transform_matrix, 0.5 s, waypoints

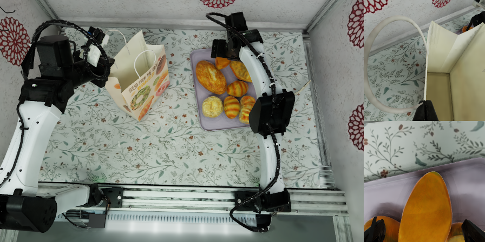R 576 -176 76, 42 5 -91, -7 -99 -9, 89. L 402 222 275, 69 -41 -60, -52 -85 -2, 2. Camera 35 1 874, 29 0 -96, 2 -100 1
right matrix: 0.906 -0.068 0.417 0.576 -0.100 -0.994 0.054 -0.176 0.411 -0.091 -0.907 0.076; gripper: 0.089
left matrix: 0.504 -0.524 0.687 0.402 -0.327 -0.852 -0.410 0.222 0.799 -0.018 -0.601 0.275; gripper: 0.002

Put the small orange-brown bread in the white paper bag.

right matrix: 0.909 -0.076 0.411 0.592 -0.104 -0.993 0.047 -0.176 0.405 -0.085 -0.911 0.040
left matrix: 0.502 -0.524 0.688 0.402 -0.327 -0.851 -0.410 0.222 0.800 -0.020 -0.599 0.275; gripper: 0.000
